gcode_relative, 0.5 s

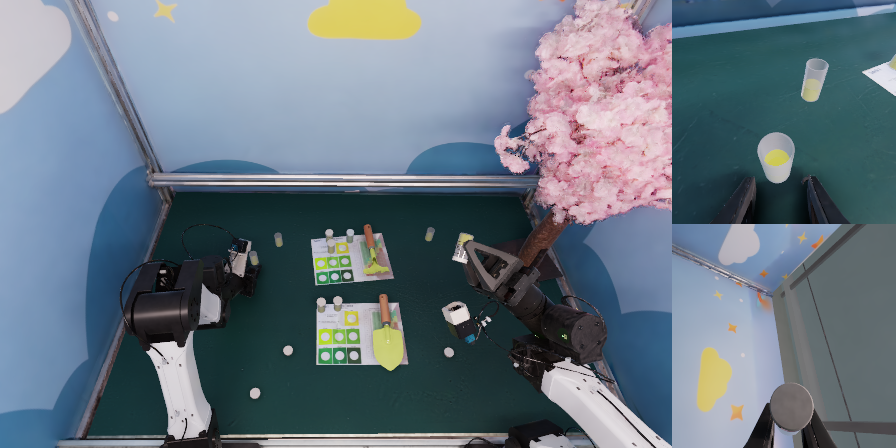R 225 -144 425, 40 74 54, -66 -18 73, 19. L 463 283 14, 84 -31 -45, -33 -94 2, 38. Camera -129 64 895, 65 -1 -76, 0 -100 1

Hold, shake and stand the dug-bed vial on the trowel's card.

T1 G91 G1 X79.8 Y71.8 Z-79.7 A37.3 B45.1 C26.3 S6.7
T2 G91 G1 X1.0 Y-1.1 Z-7.8 A0.0 B0.7 C0.0 S38.0
